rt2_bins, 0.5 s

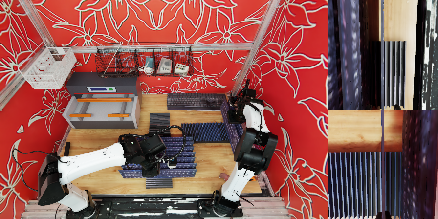R 403 -438 135, 32 -1 -95, 1 -100 1, 2. L 133 -19 136, 0 -32 -95, -100 1 0, 18. Camera -125 -60 873, 64 1 -76, -1 -100 -2

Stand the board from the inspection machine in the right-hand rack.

0 128 128 129 129 129 128 211 128 128 128 128 128 128 255
